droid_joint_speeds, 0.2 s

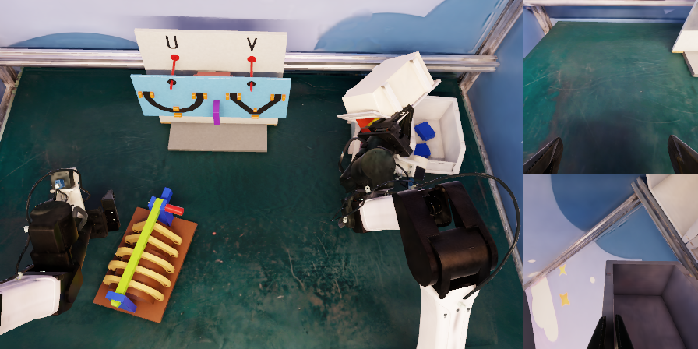R joints 13 126 58 85 50 114, 510 -322 179, 77 -61 17, 48 38 -79, 7. L joints 0 89 22 40 -6 -3, 376 319 65, 88 11 -47, 11 -99 -2, 97. Camera -2 -3 859, 48 -4 -88, -2 -100 3

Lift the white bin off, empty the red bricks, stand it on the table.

[0.00, 0.01, -0.01, 0.03, 0.04, 0.03, 1.00, 0.00, 0.00, 0.00, 0.00, 0.00, 0.00, 0.00]
